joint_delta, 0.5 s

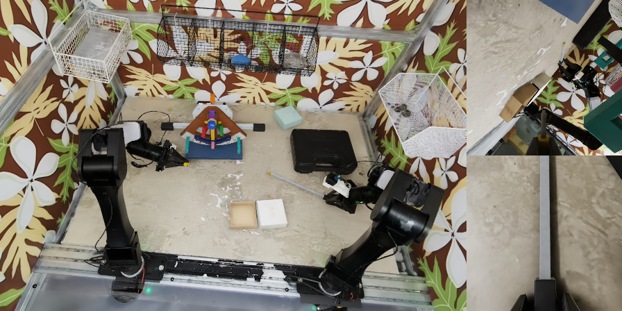R joints -29 102 53 -45 -36 -98, 283 -344 14, 23 54 -81, 92 -38 0, 29. L joints 7 118 77 -66 66 -15, 340 195 92, -2 -92 -39, 56 -33 76, 11. Camera -158 2 876, 57 2 -82, 8 -100 3

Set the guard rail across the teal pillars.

R501501500504494503496 L500500500500500500489
